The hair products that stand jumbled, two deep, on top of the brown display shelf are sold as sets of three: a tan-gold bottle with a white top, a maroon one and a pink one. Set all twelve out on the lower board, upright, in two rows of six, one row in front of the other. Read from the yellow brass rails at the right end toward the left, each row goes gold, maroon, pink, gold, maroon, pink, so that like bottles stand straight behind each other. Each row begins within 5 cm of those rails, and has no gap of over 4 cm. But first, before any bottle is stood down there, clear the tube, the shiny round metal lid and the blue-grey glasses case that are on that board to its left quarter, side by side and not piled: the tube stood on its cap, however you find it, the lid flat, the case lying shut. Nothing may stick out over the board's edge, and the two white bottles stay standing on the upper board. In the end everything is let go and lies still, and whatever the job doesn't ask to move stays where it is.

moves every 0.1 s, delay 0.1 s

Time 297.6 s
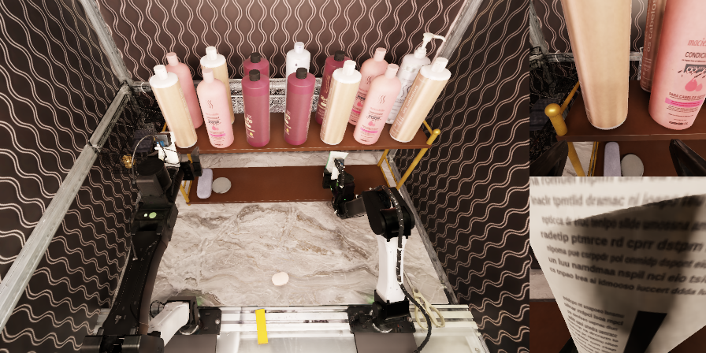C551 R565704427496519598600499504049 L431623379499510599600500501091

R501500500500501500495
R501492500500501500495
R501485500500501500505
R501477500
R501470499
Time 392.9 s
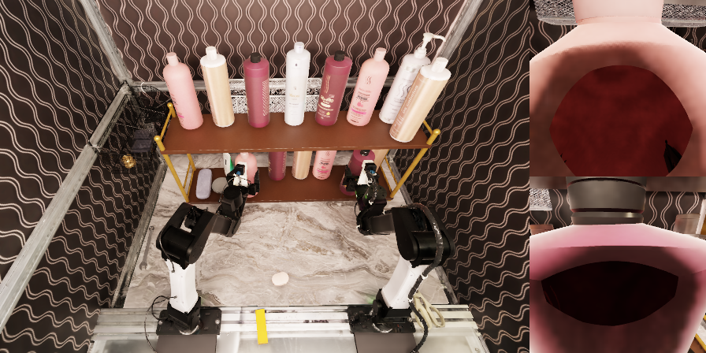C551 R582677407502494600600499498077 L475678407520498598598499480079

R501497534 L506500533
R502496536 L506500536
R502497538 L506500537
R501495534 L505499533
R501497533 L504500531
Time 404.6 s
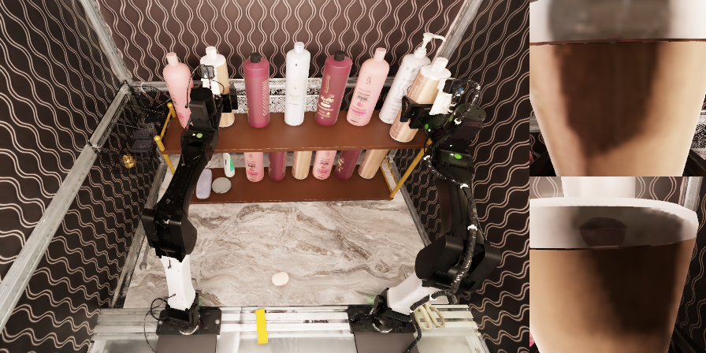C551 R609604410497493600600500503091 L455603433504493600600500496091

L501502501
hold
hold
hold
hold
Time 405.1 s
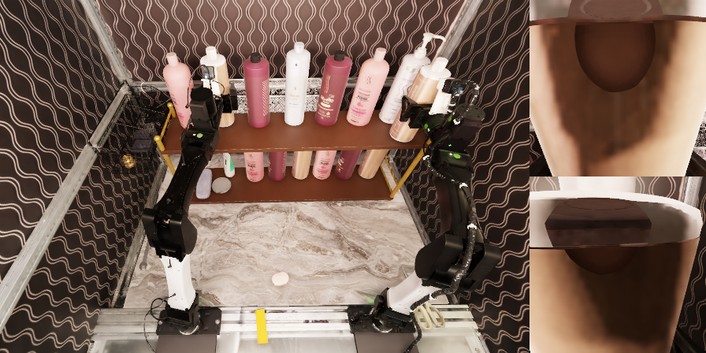C551 R609604411497492600600499503091 L455604433504494600600500496091

hold
R500501500500500501460 L500499500500500500460
R500501500500500501460 L500499500500500500460
R501501499500500501460 L500500500500500500460
R502501499500500501460 L501500500500501500460
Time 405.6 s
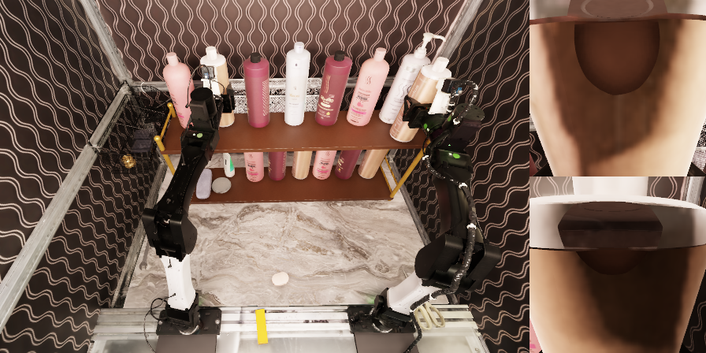C551 R608604411497492600600499503073 L455604433504494600600500496073

R502501499500500501460 L501500500500501500460
R502501499500500501460
R501494496 L501492496
R500486493 L500485493
R500479490 L500477490
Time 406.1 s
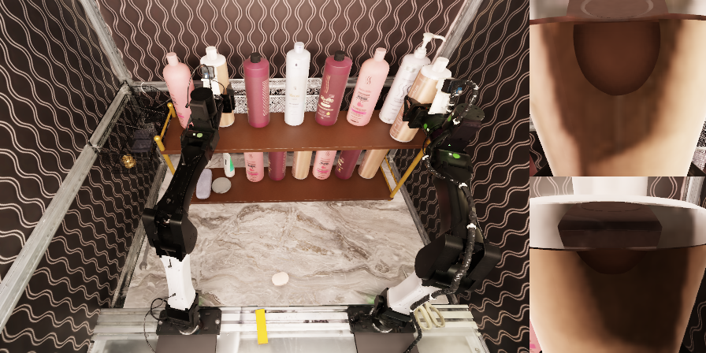C551 R608604411497492600600499503073 L455604433504494600600500496073

R499472487 L500470486
R498472488 L499471486503500499490
R498472488503499500490 L499471486505500498490
R498472489505499499490 L498471487507499498490
R498472489506499498490 L497470488508499498490
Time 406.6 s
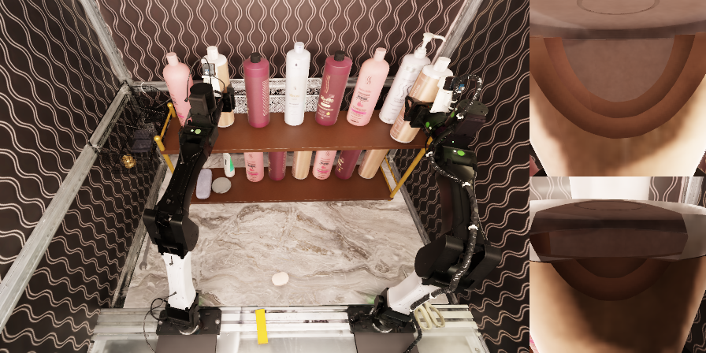C551 R609604410497498600600501503073 L455604433505501600600501495073

R498472490507499498490 L497470488508499498490
R498472490507499498490 L496470488508499498490
R498472490507499498490 L497471488508499498490
R497473491507500498490 L496471489508499498490
R497473492508500497490 L497472489508499498490
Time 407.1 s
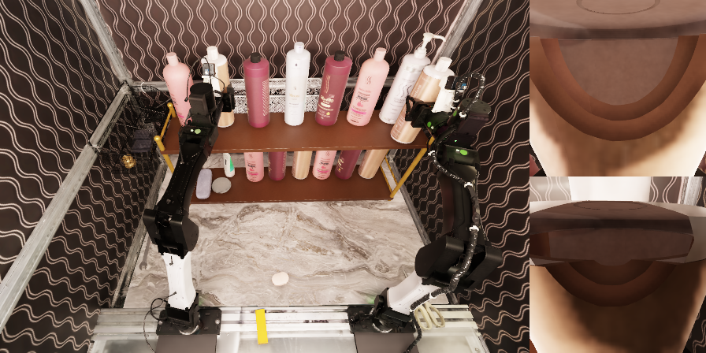C551 R609604409497501600600503503073 L455604433505501600600501495073

R496474493509500497490 L497472489508499498490
R497474494509500497490 L497473489508500499490
R497474494509500497490 L497473490507500499490
R497475494509500497490 L497474490507500499490
R497476494509500497490 L499474490507500499490
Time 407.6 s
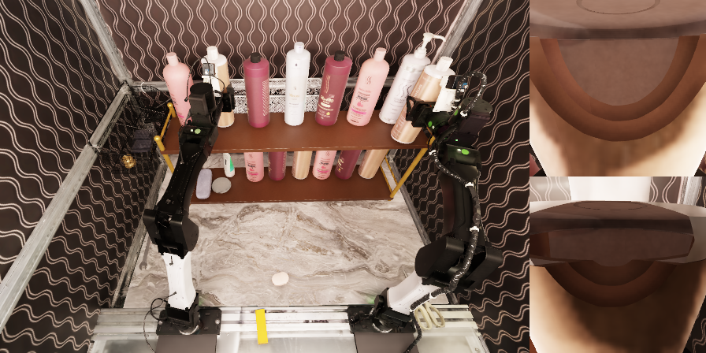C551 R609603409497500600600503503073 L455604433504501600600501495073

R498479495508500497490 L499475491508500499490
R499483495506500498490 L498475491508500499490
R499486495505500498490 L498476492507500498490
R499490496503500498490 L499480494507500498490
R498492496503500499490 L500486498505500499490
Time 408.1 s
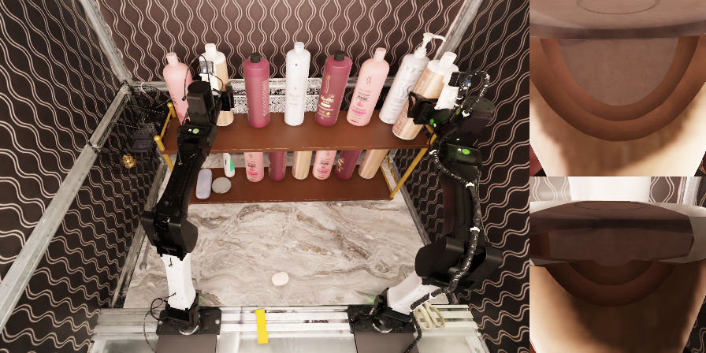C551 R609599409497496600600501503073 L455601431505499600600500495073

R498493496 L500494501503500499490
R499493496 L500500503
R499493496 L501503504
R499494497 L501504504
R499495498 L501504504
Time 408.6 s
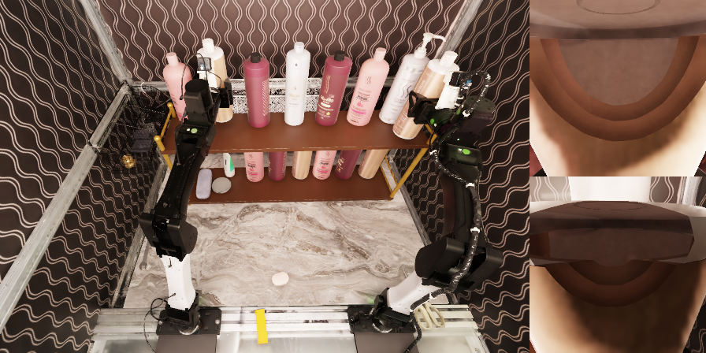C551 R609598408497495600600501503073 L455597429505495600600500495073

R500497499 L500503504
L500503504
L501503503
L501503503
L501503503
L500503503
L501503503
L501503503
L501503503
L500502503
L500502503
L501502503
L501502503
L501502503
L500502503
L500501502
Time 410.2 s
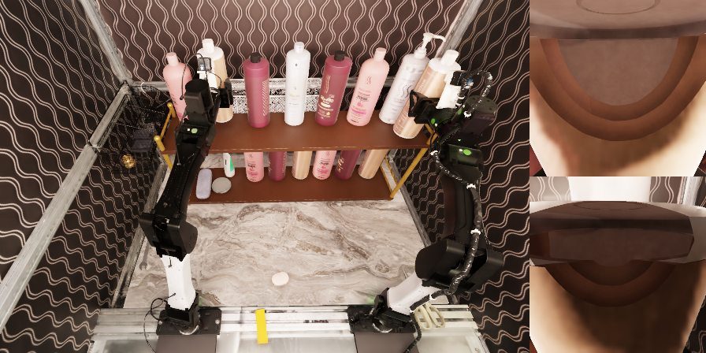C551 R608597408496494600600501504073 L455597430505495600600500495073

hold
R500498501 L500498500
R500498501 L500496499
R500498501 L500497499
R500498494 L500497487
R500498487 L499497476
R500497479 L497496461
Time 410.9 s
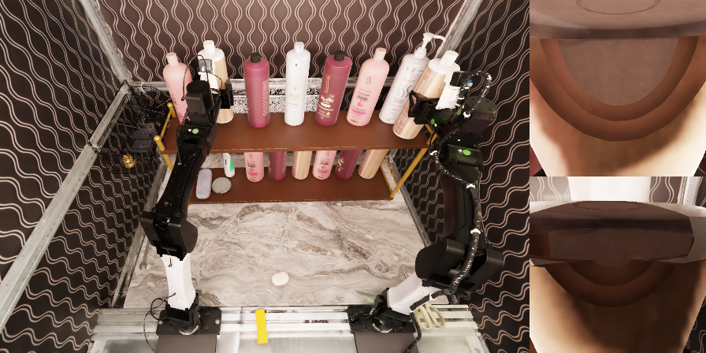C551 R608599408497495600600501504073 L455603431504498600600500496073

R500491471 L495481445504500500490
R499484466504500498490 L496474436505500500490
R497482471504500498490 L498474448505500500490
R496484470504499498490 L498475452506500500490
R496490471 L496479452506500500490
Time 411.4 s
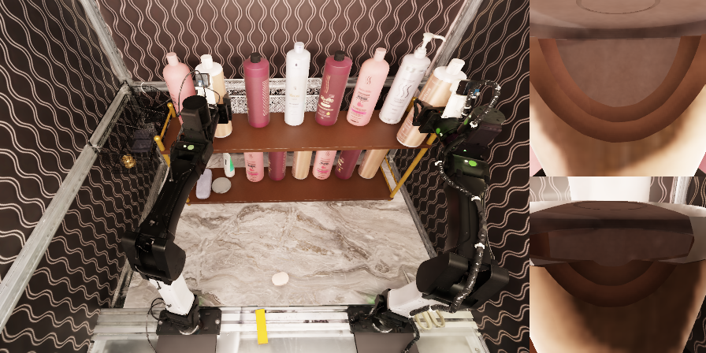C551 R609598398497493600600500503073 L455601415505498600600499495073

R498498469 L494486446504499500490
R500499476 L495484454504499500490
R500500477 L495480452505499500490
R499503476 L494481450505499500490
R499507473 L493488445503499501490
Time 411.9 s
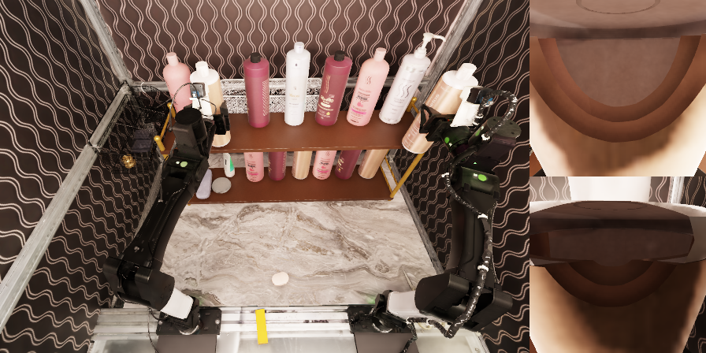C551 R609597387496492600600499504073 L454600399505496600600499495073

R499506478 L494490455
R498510483499501501490 L496493456
R498517486 L498500456
R499526488498502501490 L500509453
R502523492 L499510464497499502490
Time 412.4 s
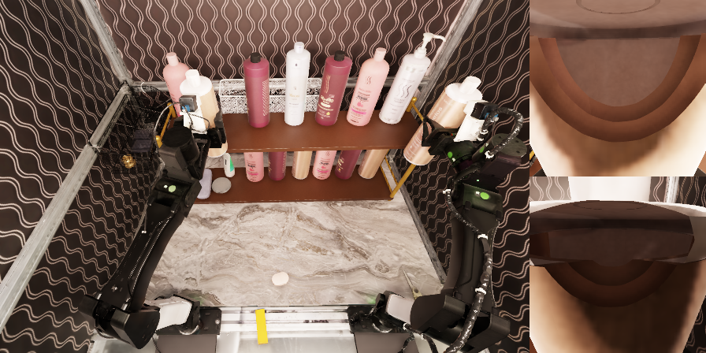C551 R608600379497492600600499503073 L454595383505491600600498495073

R503523498500503501490 L507518473497498502490
R503522501501504500490 L515528481497497503490
R502525502502505499490 L523540484496497503490
R503516502502505499490 L518532491496498504490
R501514503502504499490 L515527496498497502490
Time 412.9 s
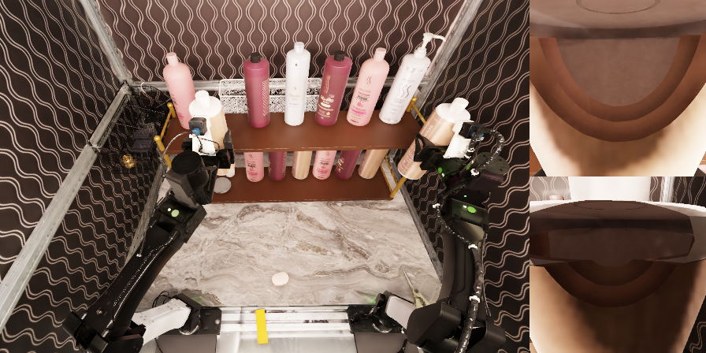C551 R608613377500496600600502500073 L462603372506494600600499493073

R500512503503504498490 L515520499502496501490
R499516502504505498490 L519524501502495500490
R499513502503504498490 L518522502501496501490
R500515503503504498490 L522527504
R501515503503505498490 L524531506500497502490
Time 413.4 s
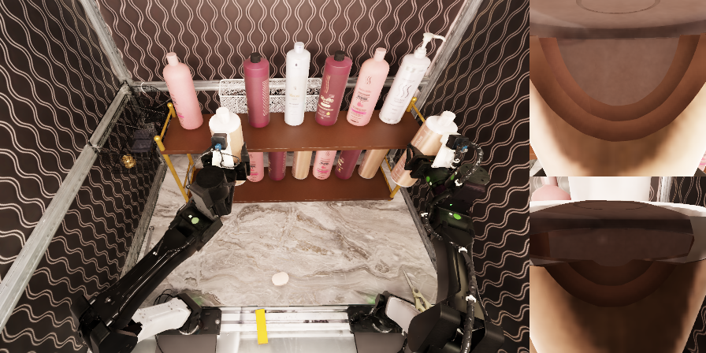C551 R607623378503497600600502497073 L470612371505494600600499495073

R501518503504505497490 L527536506499497502490
R500513503503504497490 L523531506499498502490
R500512503503504497490 L524532505499498502490
R500512503504504497490 L524531504499498502490
R500515503505504497490 L526534504499497502490
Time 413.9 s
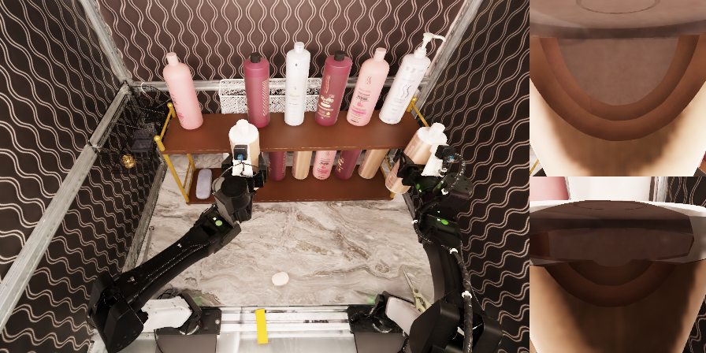C551 R606633379506498600600503494073 L480623373503494600600499497073

R500512503504504497490 L523530503499498503490
R500513503503504497490 L524534503498499503490
R500512504504505497490 L524536504498498503490
R500517505504505496490 L528538504498498503490
R501515505503504497490 L524535503498499504490
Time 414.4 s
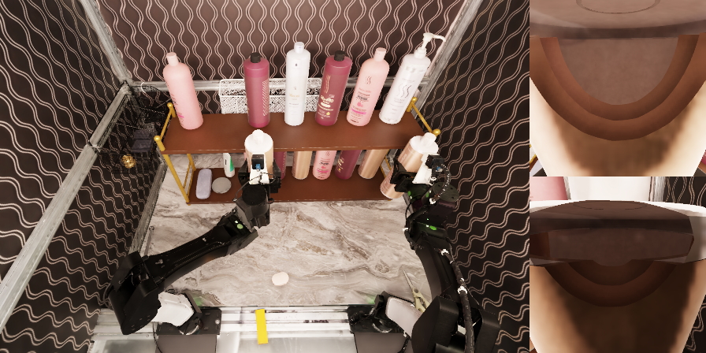C551 R605642379510497599600502491073 L490632374501493600600497499073

R502518506502504497490 L525537502497500505490
R502520508502504498490 L525538502497499505490
R501525508502505498490 L528540503498499504490
R500521508501504498490 L524535503497499505490
R501522507501504498490 L526535503497500506490
